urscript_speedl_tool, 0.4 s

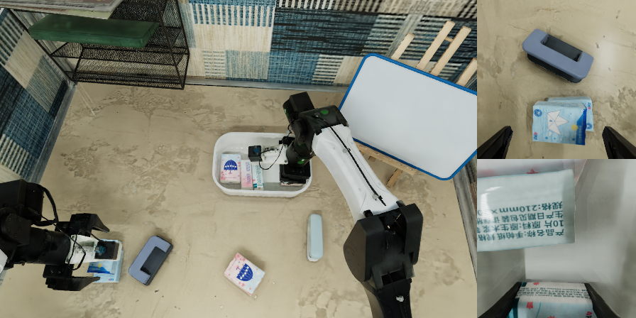R 114 743 314, -22 98 -1, 4 2 100, 63. L -300 665 93, 37 93 4, -6 7 -100, 91. Camera 762, -1 91 42, 100 1 0

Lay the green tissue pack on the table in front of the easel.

speedl(in_tool([0.036, -0.031, -0.130, -0.05, 0.03, 0.00]), a=5) # right
rq_move(196) # right
speedl(in_tool([0.000, 0.000, 0.000, 0.00, 0.00, 0.00]), a=5) # left
rq_move(4) # left
